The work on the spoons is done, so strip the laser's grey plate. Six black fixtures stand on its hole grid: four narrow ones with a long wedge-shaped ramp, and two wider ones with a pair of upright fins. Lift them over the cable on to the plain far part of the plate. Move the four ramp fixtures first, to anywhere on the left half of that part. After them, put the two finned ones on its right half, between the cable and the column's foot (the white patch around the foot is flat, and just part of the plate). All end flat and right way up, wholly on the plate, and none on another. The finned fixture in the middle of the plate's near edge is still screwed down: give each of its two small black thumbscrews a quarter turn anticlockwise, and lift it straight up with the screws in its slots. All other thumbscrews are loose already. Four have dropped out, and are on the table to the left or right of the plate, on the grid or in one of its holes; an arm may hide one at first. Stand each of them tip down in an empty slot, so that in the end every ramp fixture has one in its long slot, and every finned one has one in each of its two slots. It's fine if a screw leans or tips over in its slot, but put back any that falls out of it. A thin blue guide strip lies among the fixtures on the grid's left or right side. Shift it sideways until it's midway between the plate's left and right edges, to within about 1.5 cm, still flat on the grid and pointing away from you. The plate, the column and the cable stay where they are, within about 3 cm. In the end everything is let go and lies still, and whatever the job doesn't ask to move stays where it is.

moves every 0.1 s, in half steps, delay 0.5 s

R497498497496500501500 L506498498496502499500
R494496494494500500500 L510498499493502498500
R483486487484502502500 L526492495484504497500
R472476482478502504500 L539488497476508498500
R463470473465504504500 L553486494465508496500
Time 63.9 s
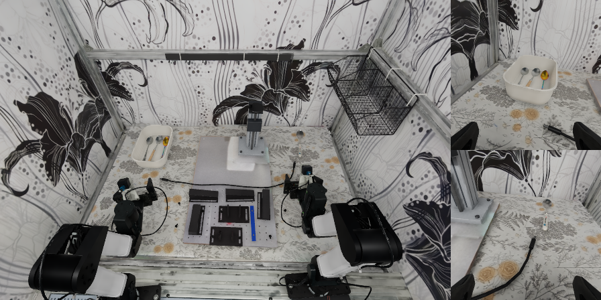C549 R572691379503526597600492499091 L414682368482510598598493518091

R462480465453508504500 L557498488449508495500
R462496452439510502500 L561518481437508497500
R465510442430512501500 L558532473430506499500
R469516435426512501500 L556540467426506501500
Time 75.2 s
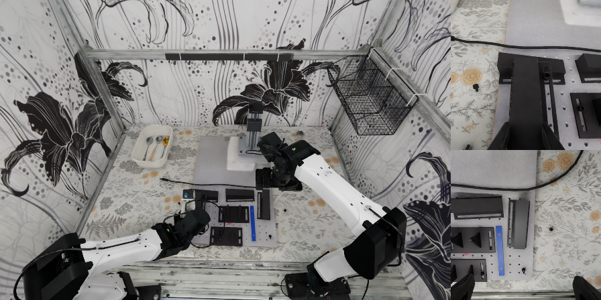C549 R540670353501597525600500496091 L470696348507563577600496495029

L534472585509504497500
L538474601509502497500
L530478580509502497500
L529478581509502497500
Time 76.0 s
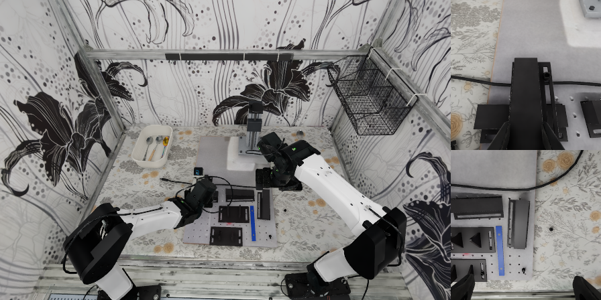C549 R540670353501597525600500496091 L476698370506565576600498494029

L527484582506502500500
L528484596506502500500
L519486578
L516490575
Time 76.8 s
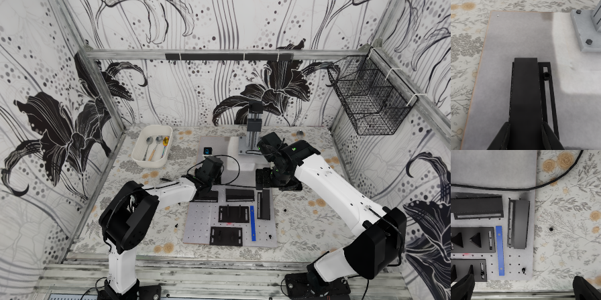C549 R540670353501597525600500496091 L484697395508563577600497493029

L516496575501500504500
L522496592
L513496572
L509506567
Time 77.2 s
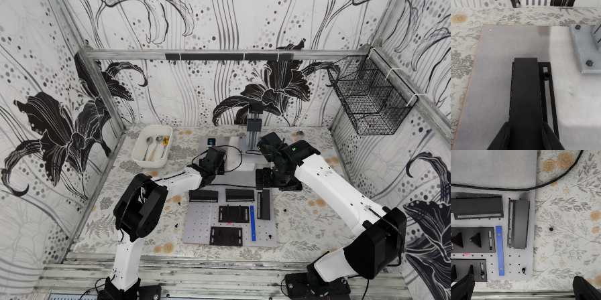C549 R540670353501597525600500496091 L487698407508562578600497493029

L507510561
L513508567
L505510549
L500516536
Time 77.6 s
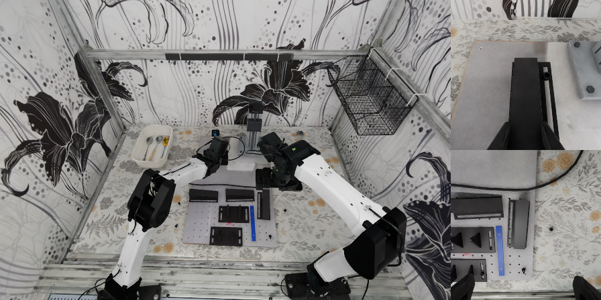C549 R540670353501597525600500496091 L491697419508562578600497492029

L499518528
L502516529
L501514527
L499512522
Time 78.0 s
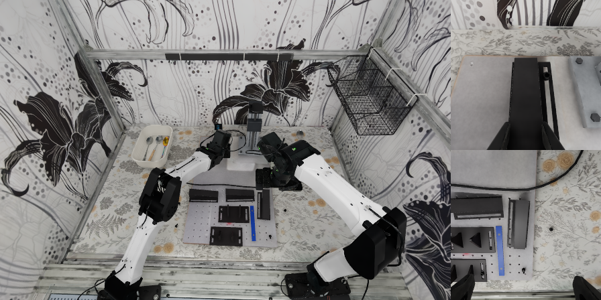C549 R540670353501597525600500496091 L493699428508562578600497492029

L498510518
L496510514
L497506516
L497504516506498500500
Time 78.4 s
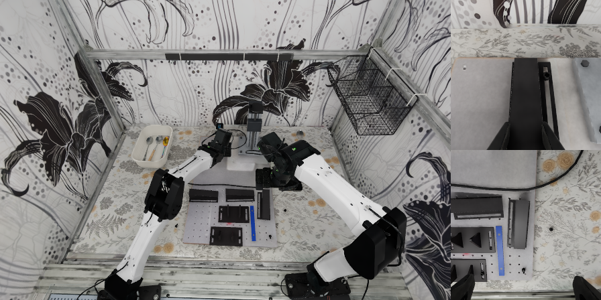C549 R540670353501597525600500496091 L494703430508563577600498492029

L497506516506498500500
L497504516506498500500
L497502516506498500500
L497498516506498500500
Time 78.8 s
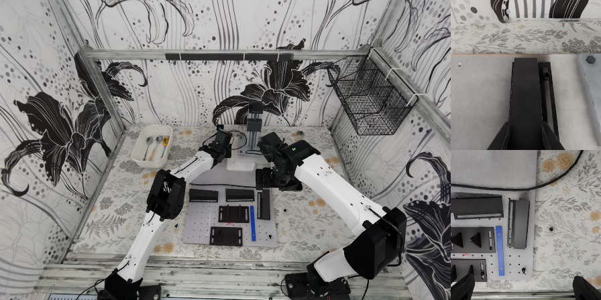C549 R540670353501597525600500496091 L494705431507564576600498492029

L497498516506498500500
L497496516506498500500
L497496516508498499500
L496494514506498500500
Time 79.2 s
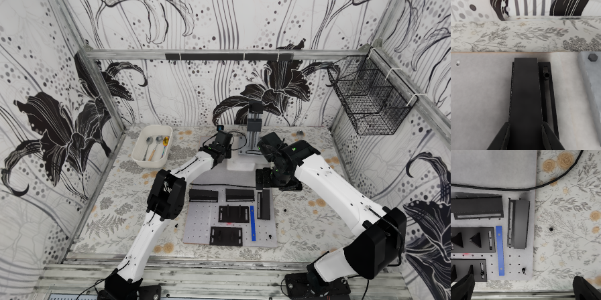C549 R540670353501597525600500496091 L494707431507565576600499492029

L498490511506498500500
L499488509
L498490505
L499496503
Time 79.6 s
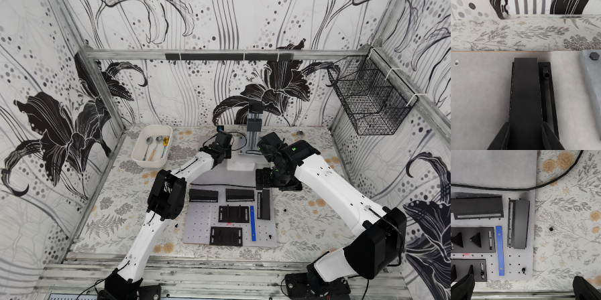C549 R540670353501597525600500496091 L494708431507565576600499492029

hold
hold
hold
hold
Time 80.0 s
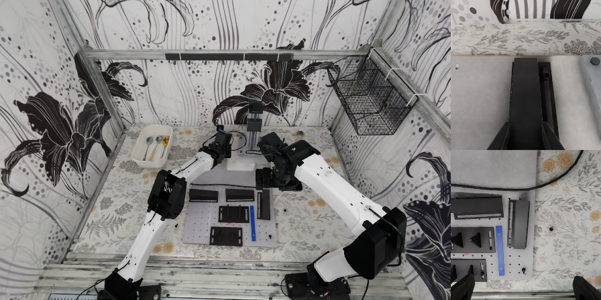C549 R540670353501597525600500496091 L494706433507563578600499492029

hold
L499506498
L499510498
L499514498
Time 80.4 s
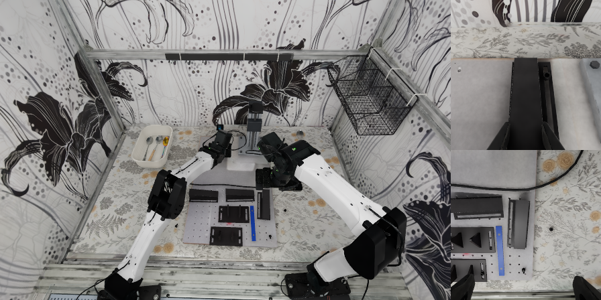C549 R540670353501597525600500496091 L493706433506562578600499493029

L499518496496500501500
L499522496
L498526494
L498524494
L499518496496500501500
L499516496
L498516494
L499512496
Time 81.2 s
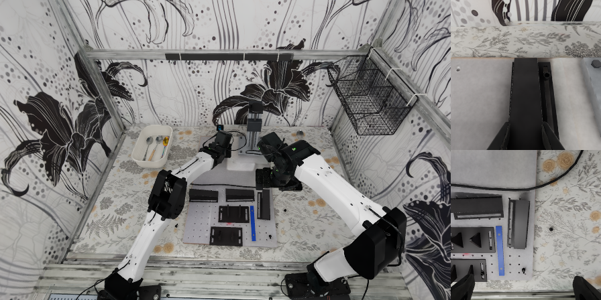C549 R540670353501597525600500496091 L493708433506563578600499493029

L499508496
L501508496
L501506496
L499508496
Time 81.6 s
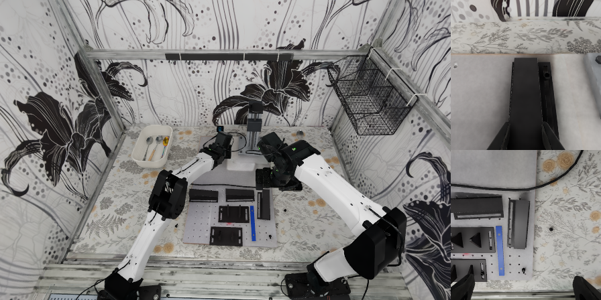C549 R540670353501597525600500496091 L493709433506563577600500493029

L499506496
L499506496
L499506496
L499506496
L501504497
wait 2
L499502498498500501514
L499502498498500501509
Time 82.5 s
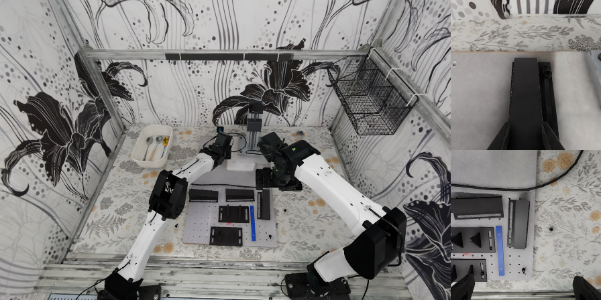C549 R540670353501597525600500496091 L493710433506563577600500493029

L499502498498500501505
hold
hold
hold
hold
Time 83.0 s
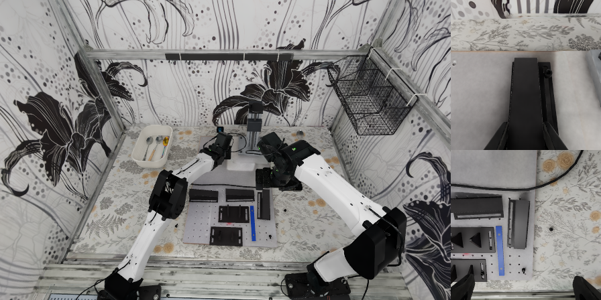C549 R540670353501597525600500496091 L493710433506564577600500493040

R510500499 L503492501
R521502499 L503486501
R547506496502500499500 L503470501
R572508494 L503454503
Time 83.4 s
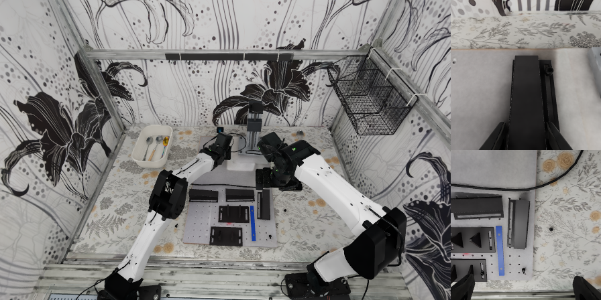C549 R540670353501597525600500496091 L493710432505564576600500493038

R561500493505496502500 L503456503
R560496496507492502500 L503448501
R563500497509490501500 L501446497
R575506497507490502500 L503434497
R561502498507492502500 L504430501505500496500
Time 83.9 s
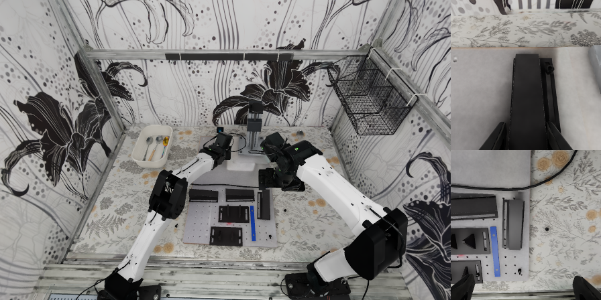C549 R547672353503597523600499494091 L493709432505565576600501493038

R555500500507488502500 L512428492507500495500
R558502501507486502500 L517432481505500496500
R574506499509488501500 L520426472505500496500
R559502498508490499500 L519422474507500495500
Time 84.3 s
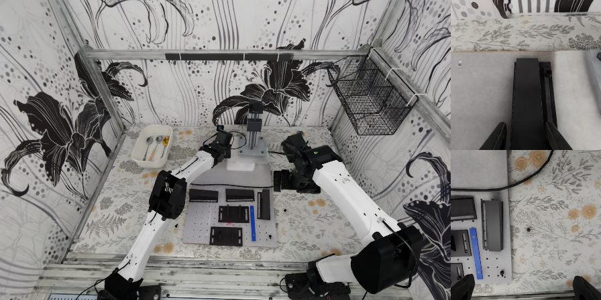C549 R559673352503597525600499492091 L493707432504566575600502493038

R553502500509486501500 L529422462509500495507
R556502503509484501500 L534426452511500494507
R573506502509488501500 L537434442509500495500
R556502502509488501500 L536432458513500493500
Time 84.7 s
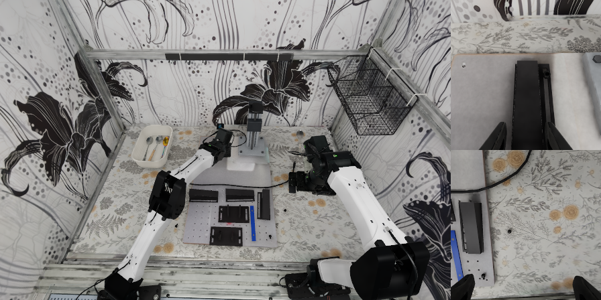C549 R572674351503596527600499490091 L493705430504567574600502493038

R542502504509484501500 L540430458514498491500
R538502506509484501500 L542434449514498491500
R546506505507486502500 L546440437514498491500
R534506505505490502500 L537438453514498491500
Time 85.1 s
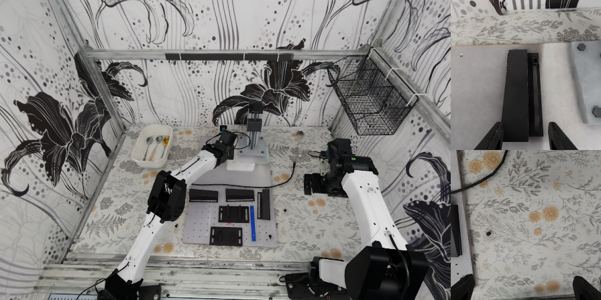C549 R584675350504596528599499490091 L497704422504569572600503491045

R518506509505488502500 L541434454516498490500
R508502510505488502500 L540436452513496489500
R510502509505490502500 L542440439512496492500
R509502507505494502500 L529440456512494492500
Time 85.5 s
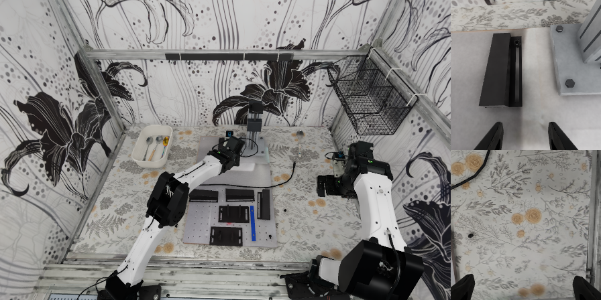C549 R593675350504595531600499491091 L503703413504569572599504490045

R503500508505494502500 L536444447512496492500
R496498508505494502500 L535446443509496490500
R494498506505494502500 L538450434510496492500
R494498506503496503500 L528446452510496492500
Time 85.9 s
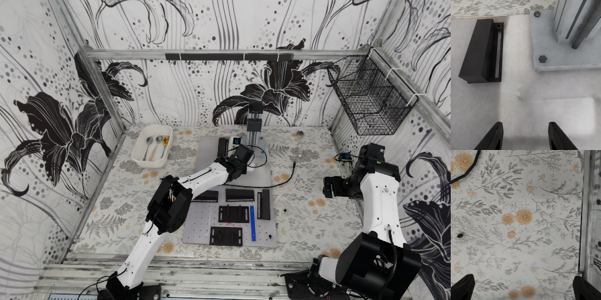C549 R597676350503595531600499494091 L510702404506568573599504489045

R496498506 L530448447510496492500
R496498506 L530450441508496493500
R497498503 L533454431506496494500
L522454448506496494500
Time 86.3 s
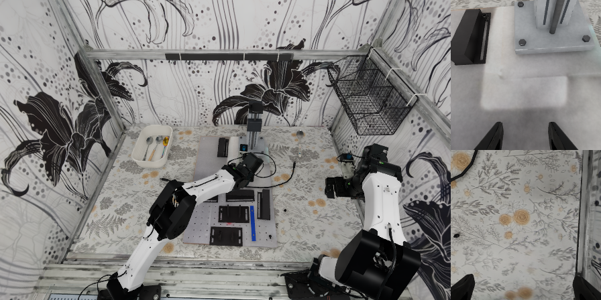C549 R598676350503595532600499495091 L517702394507567574599503488045

L526454442506496494500
L527456439507494495500
L531456432505494496500
L523454450507494495500
